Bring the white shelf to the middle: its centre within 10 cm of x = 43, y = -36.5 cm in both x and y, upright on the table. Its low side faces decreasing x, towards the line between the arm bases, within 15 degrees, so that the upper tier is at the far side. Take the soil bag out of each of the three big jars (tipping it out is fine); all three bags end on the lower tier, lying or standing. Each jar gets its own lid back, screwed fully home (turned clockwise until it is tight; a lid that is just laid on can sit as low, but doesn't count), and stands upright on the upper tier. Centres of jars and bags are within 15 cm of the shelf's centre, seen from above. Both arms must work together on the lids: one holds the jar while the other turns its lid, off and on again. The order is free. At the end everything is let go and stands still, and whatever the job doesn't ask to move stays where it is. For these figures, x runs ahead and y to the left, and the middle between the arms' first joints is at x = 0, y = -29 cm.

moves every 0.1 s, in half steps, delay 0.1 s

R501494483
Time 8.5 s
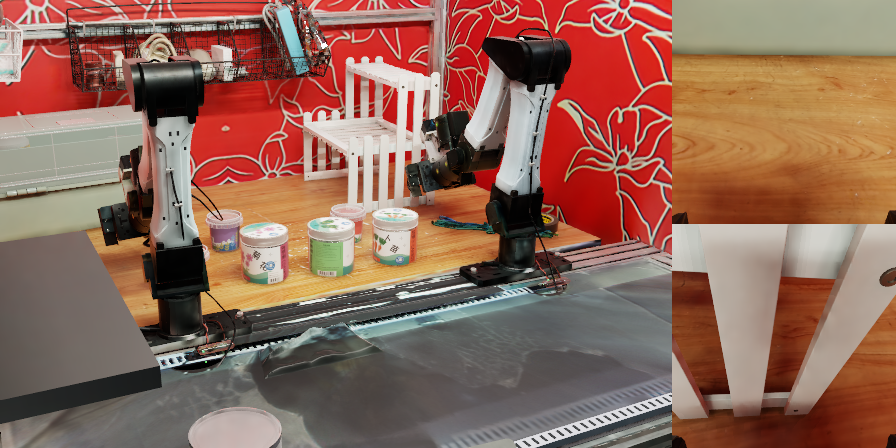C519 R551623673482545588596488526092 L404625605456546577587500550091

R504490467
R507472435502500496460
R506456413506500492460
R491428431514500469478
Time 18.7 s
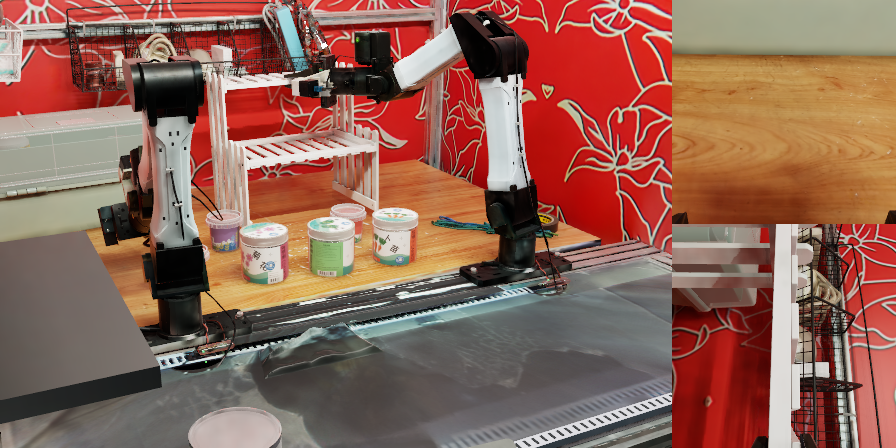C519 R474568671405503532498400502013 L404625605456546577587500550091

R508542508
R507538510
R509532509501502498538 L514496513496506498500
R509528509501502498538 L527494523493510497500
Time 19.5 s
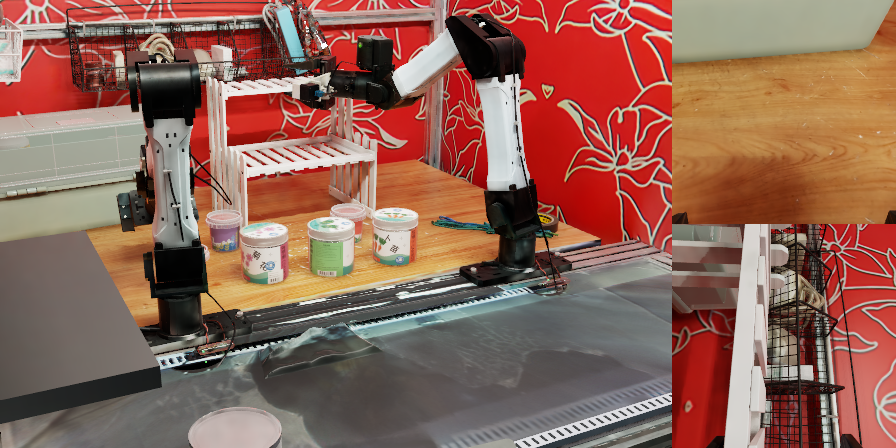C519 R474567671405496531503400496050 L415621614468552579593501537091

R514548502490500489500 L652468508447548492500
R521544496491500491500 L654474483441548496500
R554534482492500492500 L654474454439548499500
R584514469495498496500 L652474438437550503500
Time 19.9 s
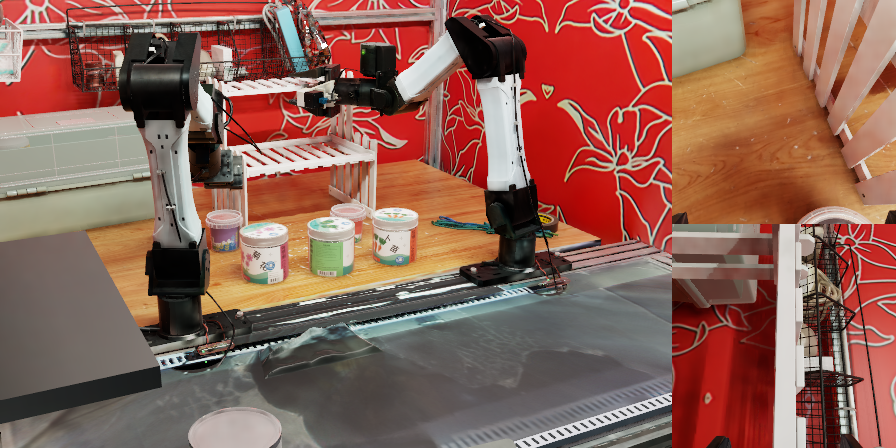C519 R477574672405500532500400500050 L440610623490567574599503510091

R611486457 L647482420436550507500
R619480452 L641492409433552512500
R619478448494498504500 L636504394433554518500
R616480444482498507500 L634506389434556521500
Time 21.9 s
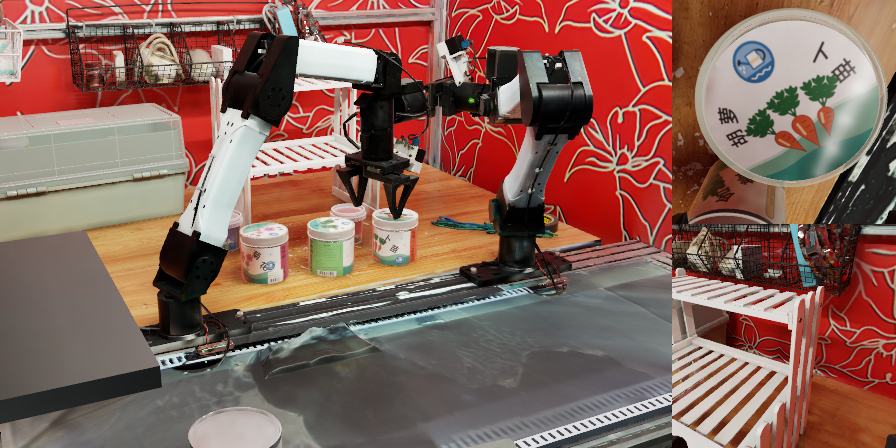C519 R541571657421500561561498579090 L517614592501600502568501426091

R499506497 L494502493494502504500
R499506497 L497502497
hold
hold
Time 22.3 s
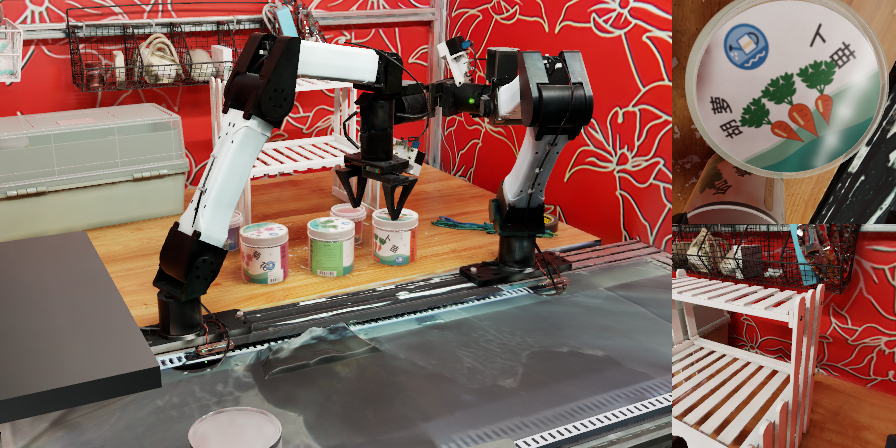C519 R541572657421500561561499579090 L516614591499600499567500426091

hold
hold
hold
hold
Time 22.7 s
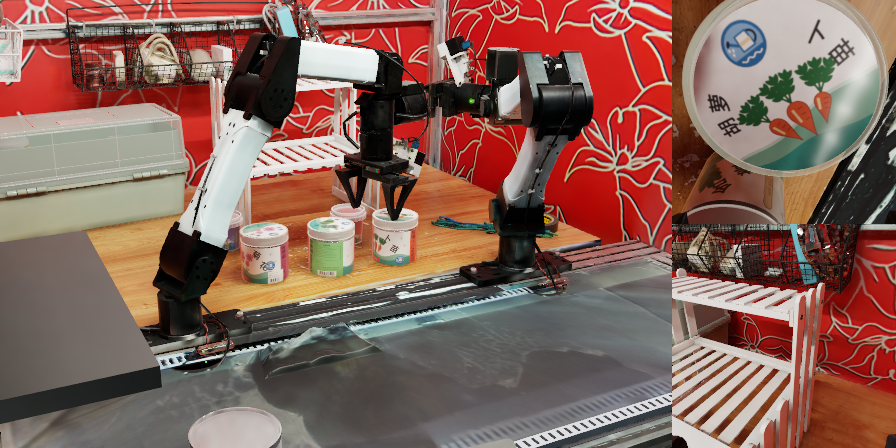C519 R541572657421501561561500579090 L516614591499600499567500425091

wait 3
L507502505
L511504509
L522510519
L527514523
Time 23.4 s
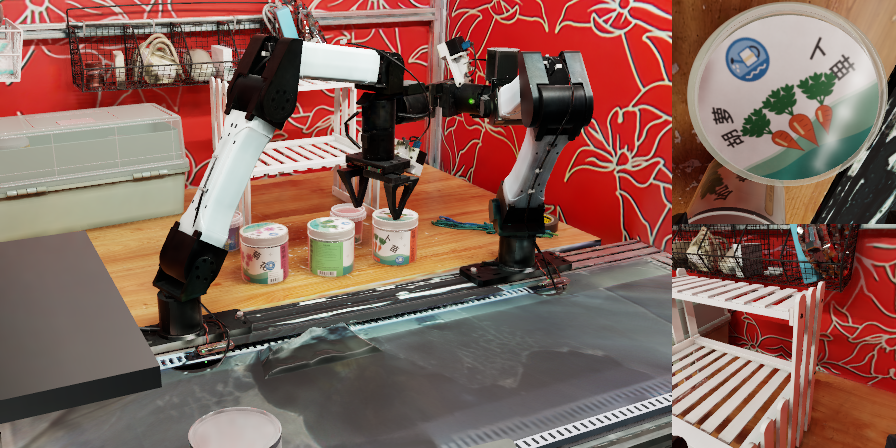C519 R541572657421501561561500579090 L517615592499600499567500426091

L530520526
L528522526
L527522523
L525522522
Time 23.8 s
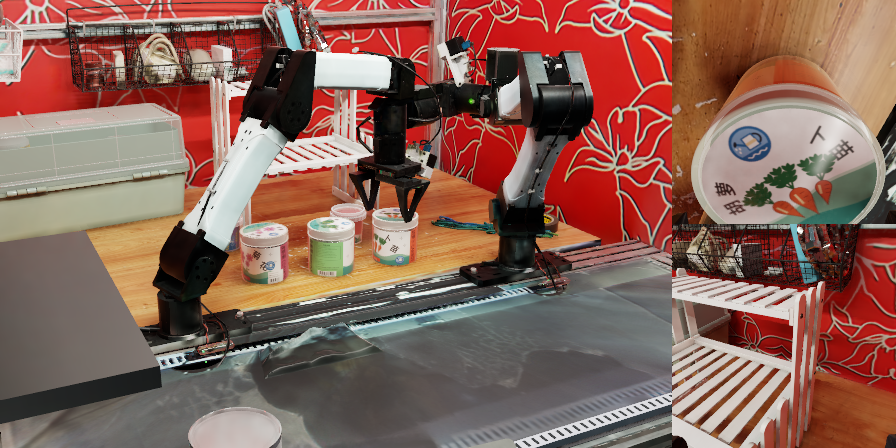C519 R541572657421501561561500579090 L523618598500600500567500426091

L518518514
L510514507
L501506498
hold
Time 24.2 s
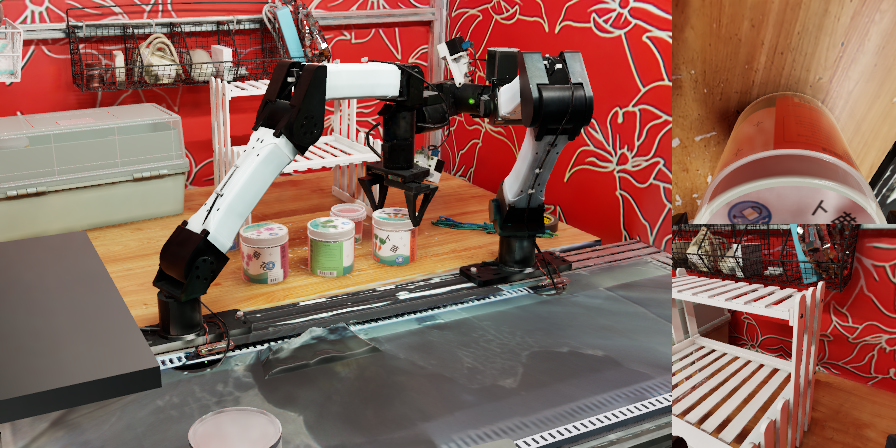C519 R541572657421501561561500579090 L527621601500600500567500426091

L497500497
hold
hold
hold
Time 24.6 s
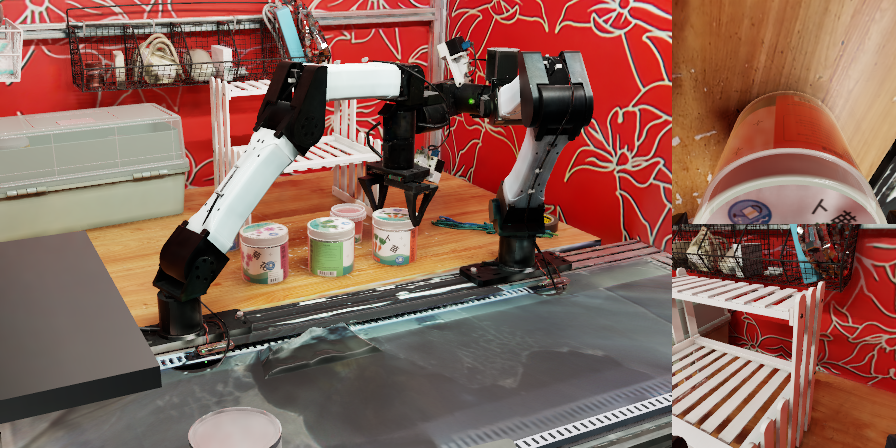C519 R541572657421501561561500579090 L526621601499600499567500426091

hold
hold
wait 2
L501500498500500500478
L501500498500500500478
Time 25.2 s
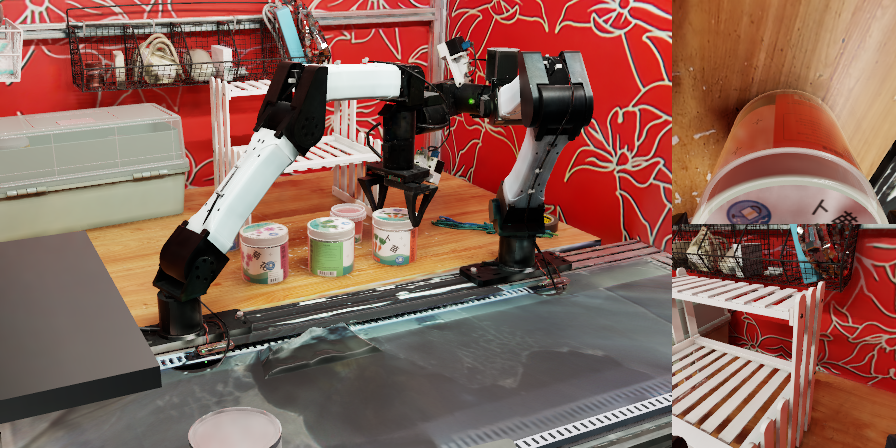C519 R541572657421501561561500579090 L526621601499600499567500426088

L500500500502500501487
L500500500502500501487
L500500500502500501487
L500496500
L500492500
L499462502505500493490
L499432502509500489490
R504490491503492499500 L501386503520500478490
R508482482505486498500 L504342502530500467490
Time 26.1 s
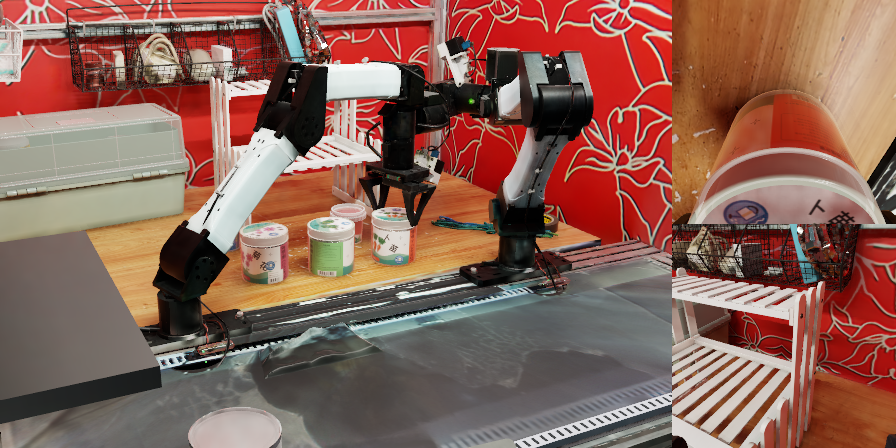C519 R541572657420501561561500580090 L526620600499600499567500426083

R505466445516458494500 L486316511535490456490
R500448410528432491500 L469316521531482450490
R459458390538412488500 L431352537517462446490
R419480381545398487500 L401386555505444443490
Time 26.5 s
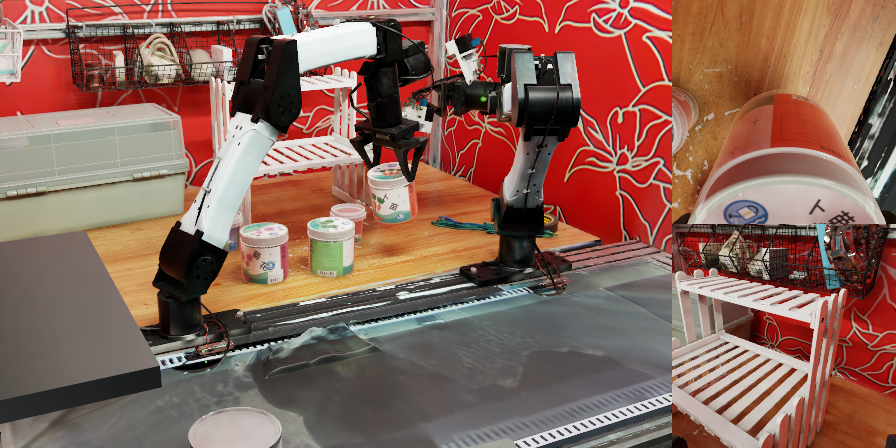C519 R543569651412499547547495588090 L523597601516598511570497428083

R383518389542406490500 L379414556496434439490
R371536406539422495500 L378416549497430433490
R373548416535444500500 L382416529503430425490
R378554420533458504500 L386416515507432420490
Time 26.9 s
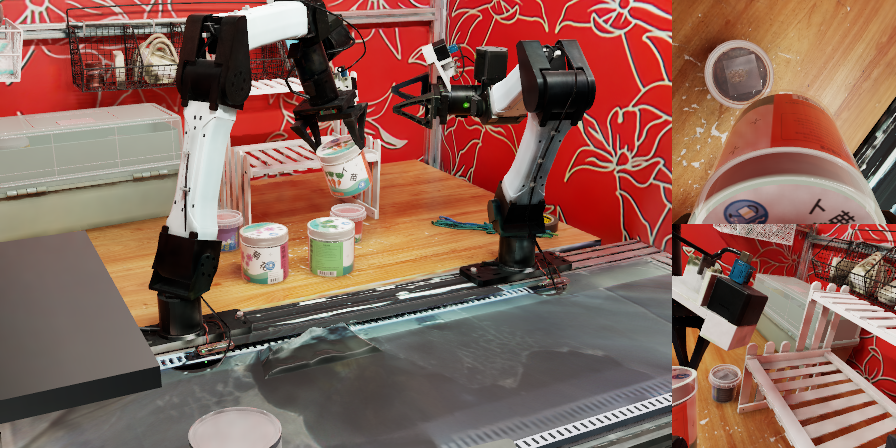C519 R524573634400499499499479598090 L498589609532593515588476460083

R389550425528472506500 L395426500511436420490
R395546432527480508500 L406434496517442422490
R406528450523492508500 L444446497519460438490
R413514468518500508500 L479448504521478452490
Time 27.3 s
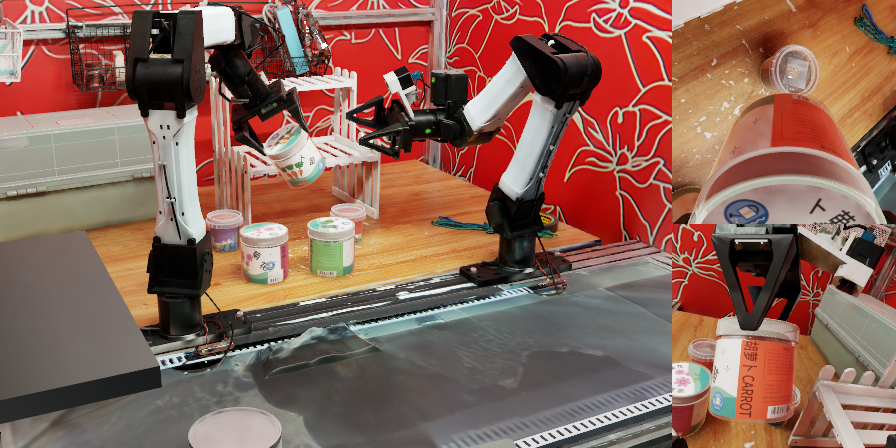C519 R505583617403500475476471592090 L474586606550581530585448497083

R433498492515508506500 L509450515523492468490
R449490506511510505500 L519456513520500478490
R469482517510510507500 L515458511520502485490
R480482515508508506500 L511458509518502488490
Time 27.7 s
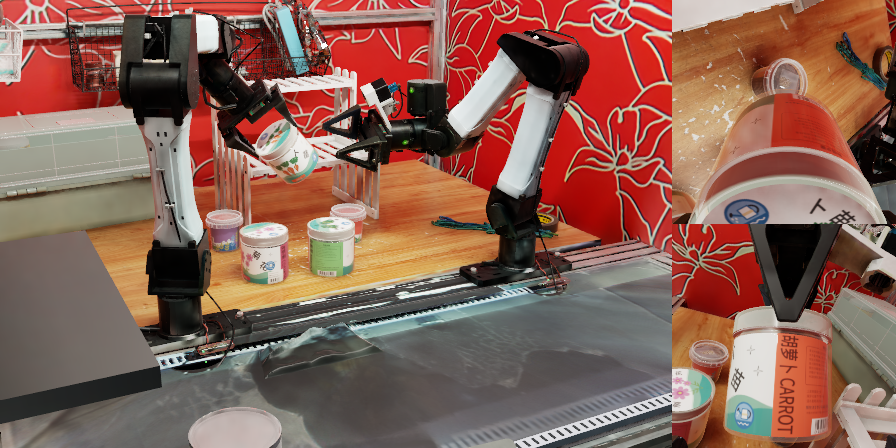C519 R496586613404500473475467591090 L472585606557574536579438502083

R486488511507506505500 L510460507517502490490
R490488509505504504500 L508462506517502490490
R490488507 L508466506517502492490
R490490507 L505476504511502494490
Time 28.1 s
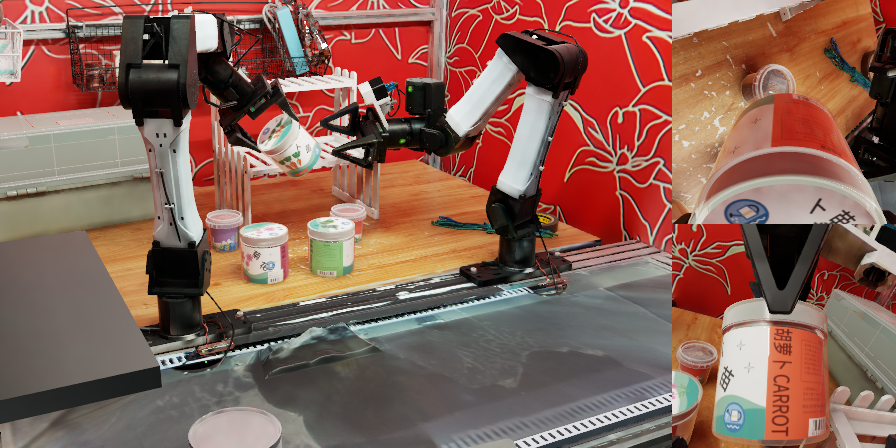C519 R495585614403500476478465591090 L473582607559571539577436499083

R491490505 L502490505505500498490
R495492502 L500500504
R497496501 L499504502
L499504502
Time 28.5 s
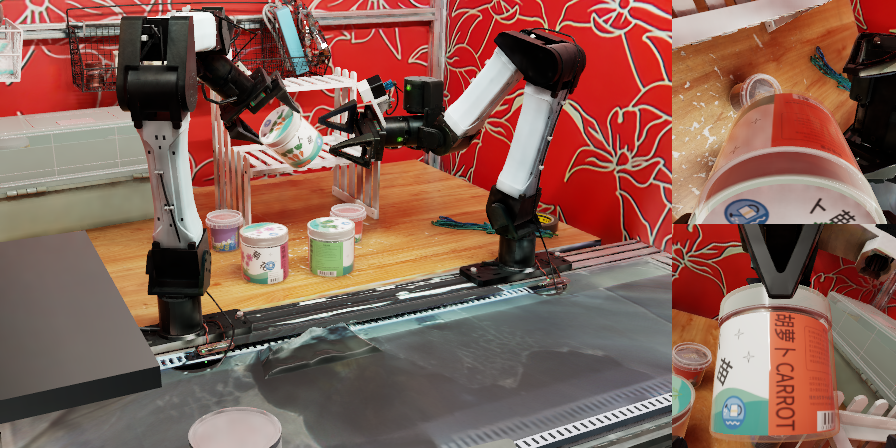C519 R494584615403499477479464591090 L474579607561568541575434496083

L500506500
L500506500
L500504500
L499504502
hold
L497504501
hold
R488502493499498502500
R474504484500496504500
R446504478
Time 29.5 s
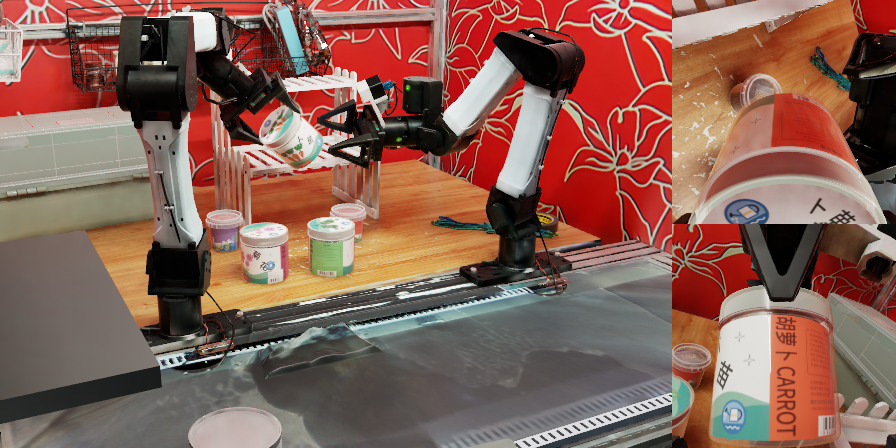C519 R493584614403498475478463590090 L474579607561568541575434496083

R429498477
R427490483
R435490493500506504500
R455496498499506502500
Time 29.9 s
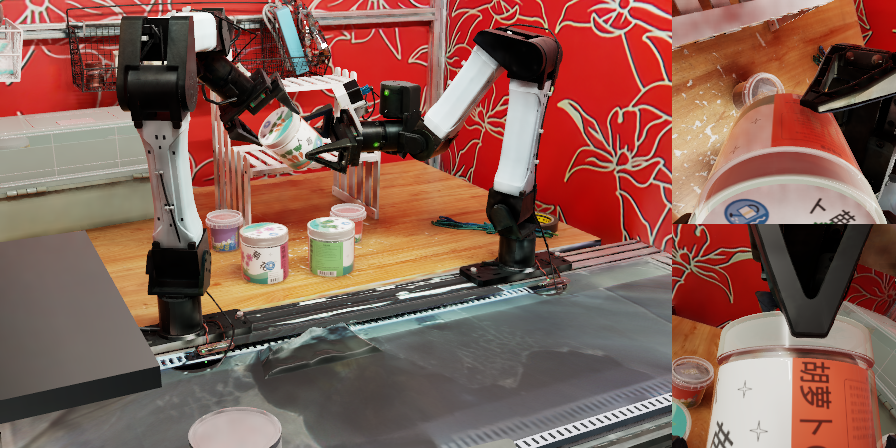C519 R481585609404497472475462589091 L473580607560568541576435497083

R471498502497506501500
R487498505497506501500
R495498507
R498500505
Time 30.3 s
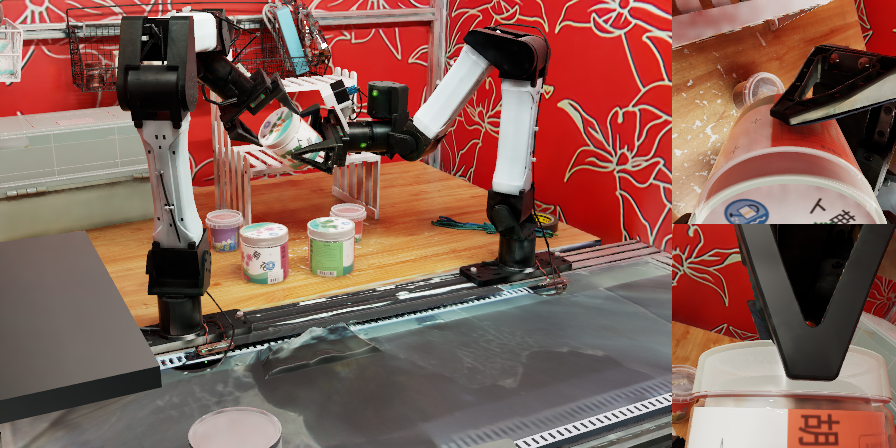C519 R477584608404497473477462589091 L473580607560568541576435497083

R498500504
hold
R499500502498500499479
R499500502498500499479
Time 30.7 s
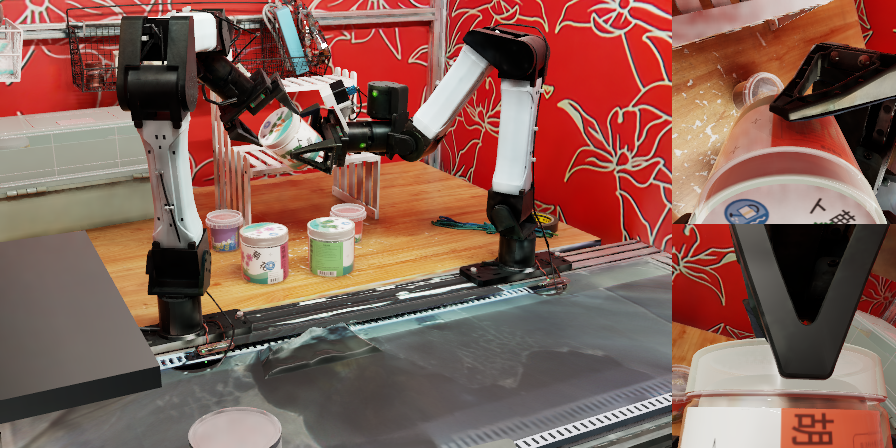C519 R476584608403497474478462590086 L473580607560568541576435497083

R500500500498500499489
R500500500498500499489
R500500500498500499489
L502498501495494496490
L502498501489488491490
L500498500467464475490
L500498500447440461490
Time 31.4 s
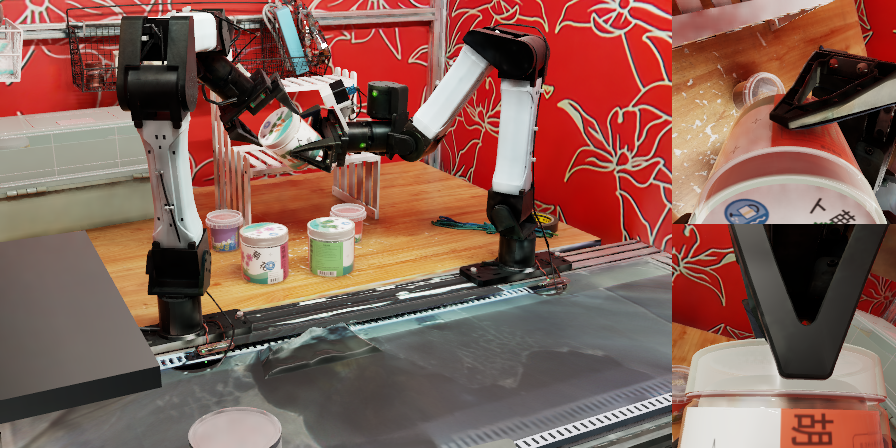C519 R476584608403497474477463590081 L473580607560568541575434499083

L500498500426416445490
L501498503415400436490
L502498501408392431490
L502498501406390430490
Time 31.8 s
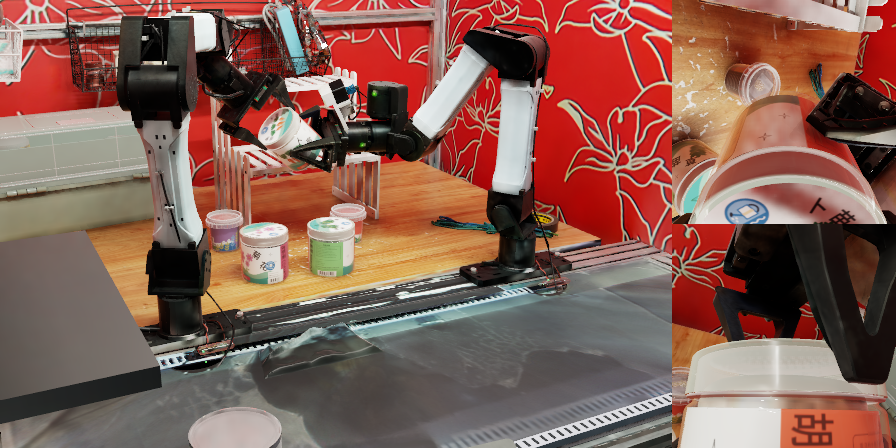C519 R476584608403497474477464591081 L473580607560568541552427545083

L500498500410394432490
L501496498415398436490
R502500496 L502496496434422451490
R502500495 L502496495454444465490
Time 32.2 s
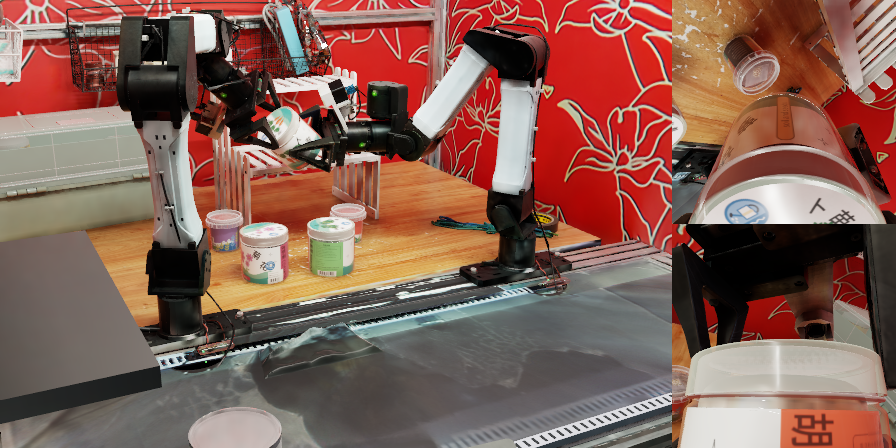C519 R476584610403497476479464591081 L472581607560568542500448585083

R502500495 L501494494472466479490
R502500495 L499492493484480486490
R502500495 L490482487492488492490
R502500495 L482472481495492496490
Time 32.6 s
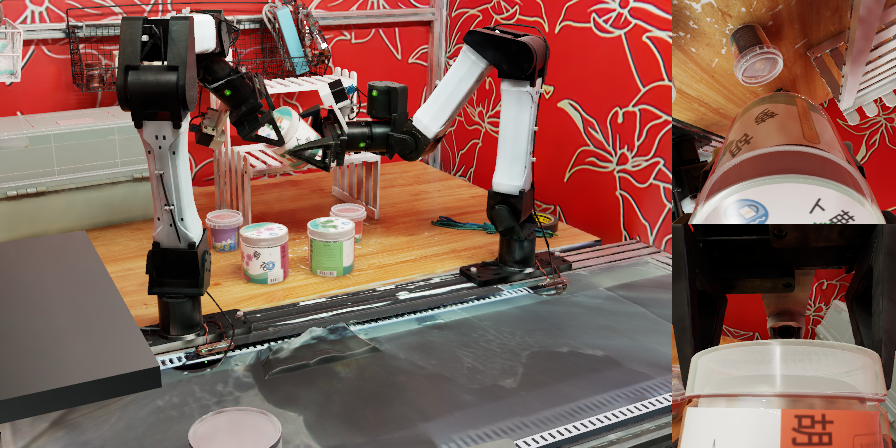C519 R476584610403497477479463591081 L472581607560568542480461590083

R502500495 L482468477497494497490
R502500496 L480466476497496497490
R502500496 L487474481
L491480485
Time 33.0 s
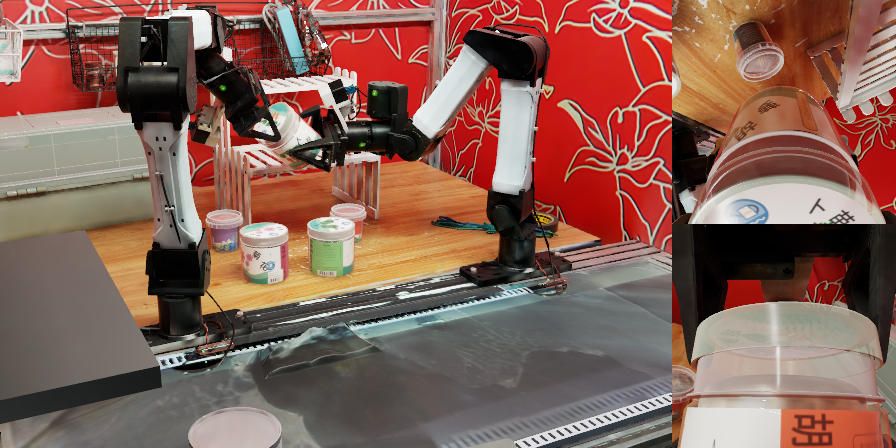C519 R476584609403497475478463590081 L470578606560568543478462590083

L499490482
R499500506 L500492480
R499500506 L500492480
R499500506 L502492481
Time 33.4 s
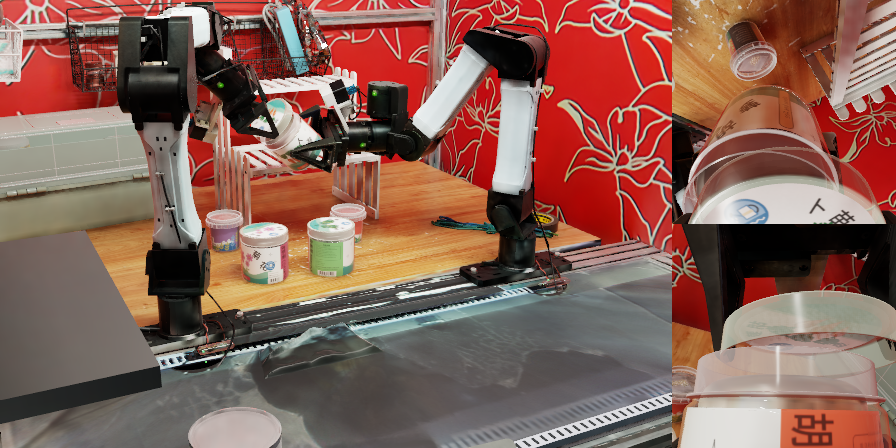C519 R477584608404497473476463590081 L470577606559567544478461590083

R500500504 L500492485
R500500504 L500494489
R500500504 L501500494
hold
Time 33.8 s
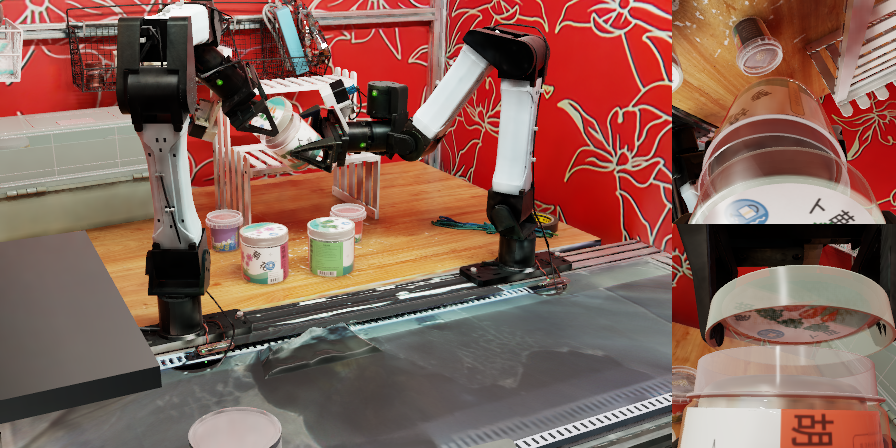C519 R476584608404497473476463590081 L470576604560568543478463590083

hold
hold
hold
hold
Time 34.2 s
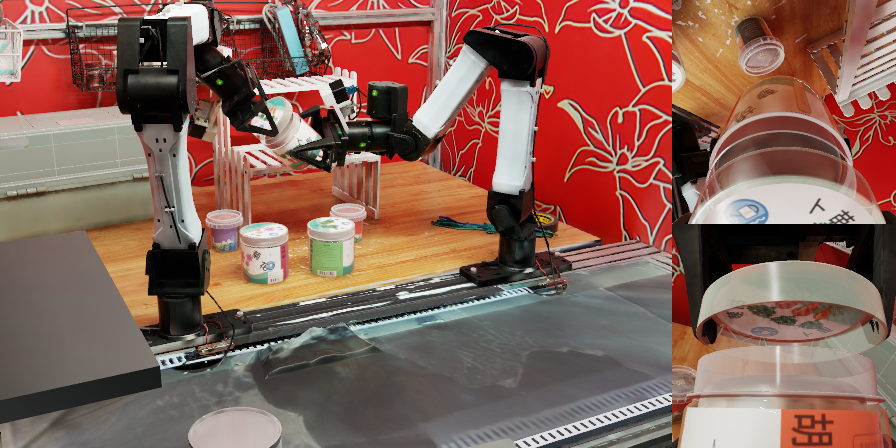C519 R476584609403497474477463590081 L470576604560568543478463590083

R499500502496502498490 L491498496
R498500504492502499490 L484492491497498501490
R491500516463510490490 L480488487
R482500527436518483490 L480484485
R474500539403526477490 L490486487
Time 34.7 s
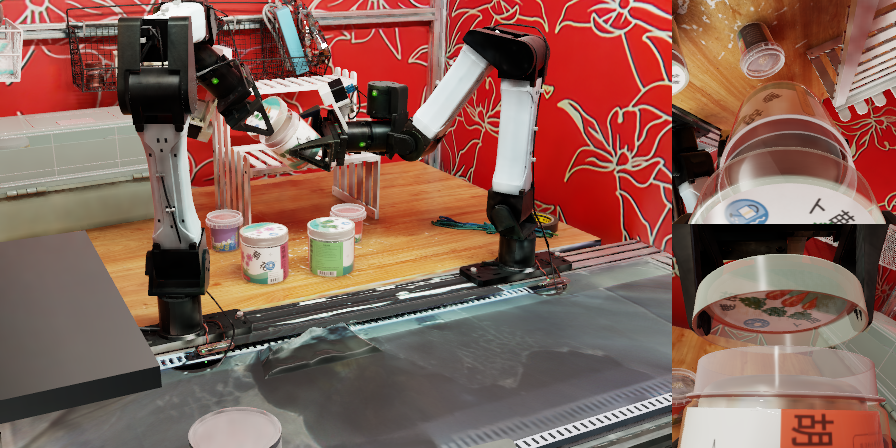C519 R476584610403497477479470593081 L467575603559568543475465590083

R469498550382532476490 L496492489501506503490
R468492558369538479490 L502496495501506503490
R470490563362542485490 L501496498
R475492561360546491490
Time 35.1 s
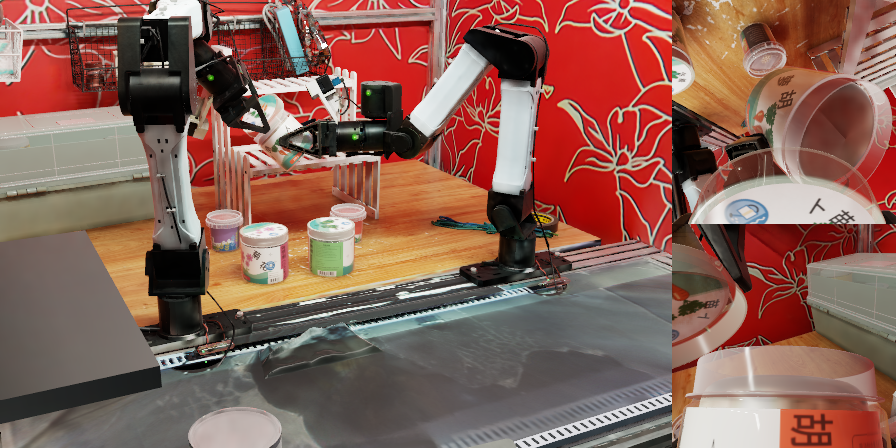C519 R472586616400501494494524597081 L466574602559569542476465591083

R480492561359548497490
R484492561360550506490
R489486561363554514490
R492482558373550512490
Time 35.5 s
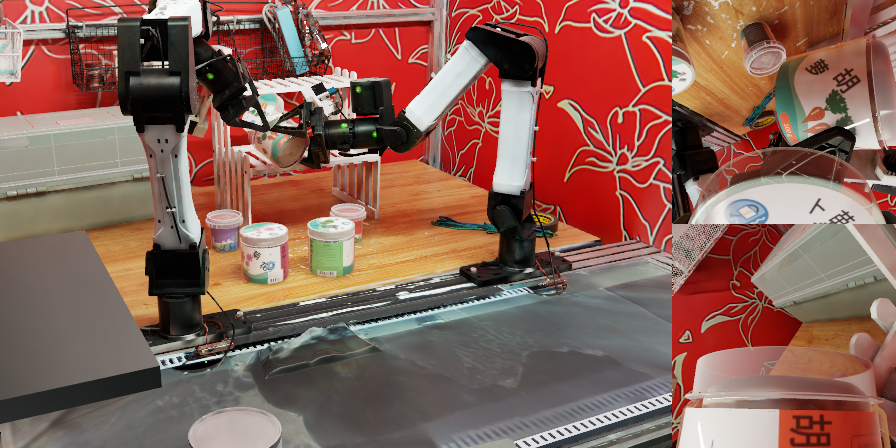C519 R470588624402509515517579560081 L466573601559569542477464590083

R492480553383546507490 L501504503
R491476544403534497490 L501504503
R494478534418522488490
R498484523433512484490
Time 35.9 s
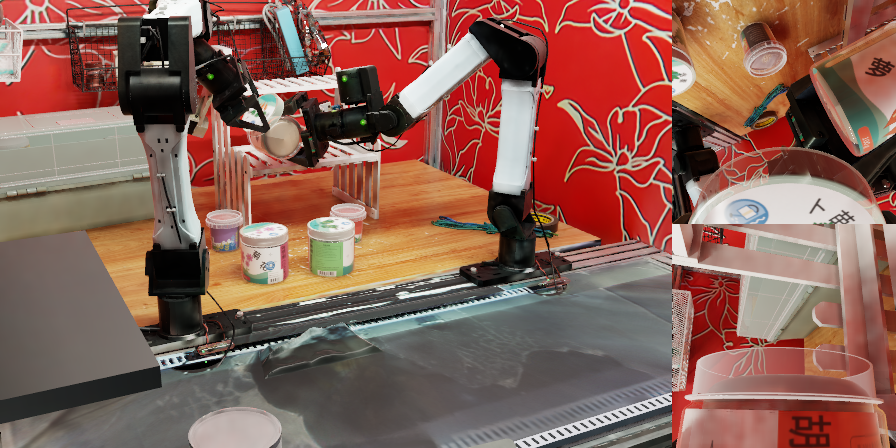C519 R467587632406521528524597506081 L466574602559569542478464591083

R501492518445506482490
R504502511452502481490
R499504506454500480490
R496506505458498481490
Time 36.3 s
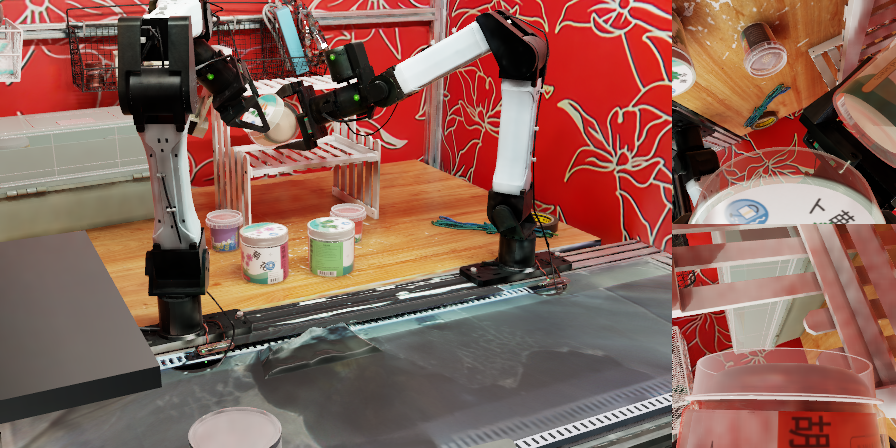C519 R467584635410535526531593480081 L466574602559569542478464591083

R493512506458498481490
R497516503465498485490
R499514502473498488490
R501508498484498493490
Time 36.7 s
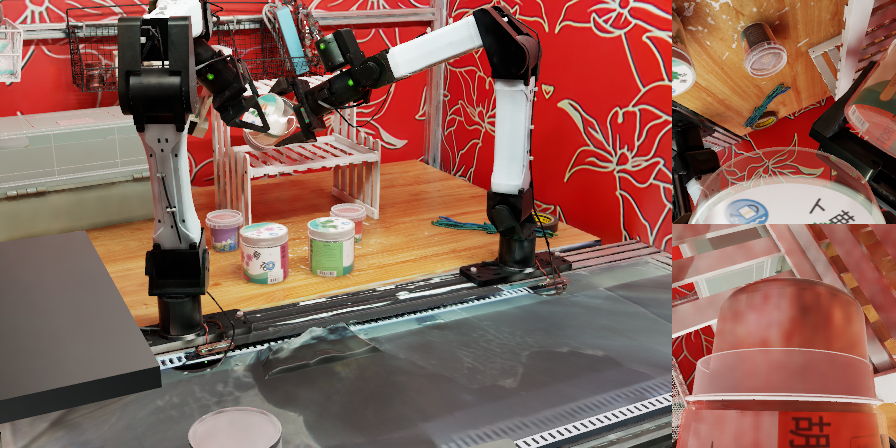C519 R466584637413546520537586465081 L466574602559569542478464591083

R499504497491498496490
R503498488511496505490
R507490479529496513490
R509486465561484520490
